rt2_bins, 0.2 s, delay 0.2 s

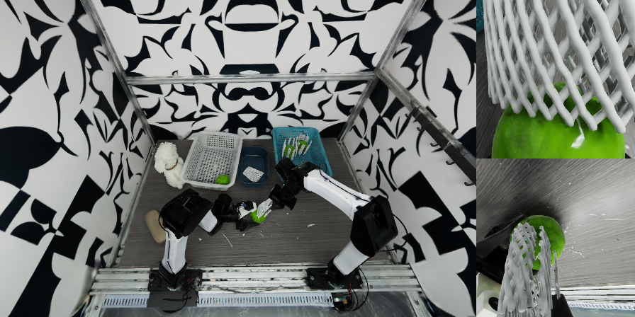R 241 -84 125, -13 40 -91, -57 -78 -26, 2. L 245 -16 25, 12 -93 -35, -99 -13 1, 67. Camera -127 63 907, 63 0 -78, -1 -100 0

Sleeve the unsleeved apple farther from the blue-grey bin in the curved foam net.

0 129 128 130 128 128 128 255 128 128 128 128 128 128 91
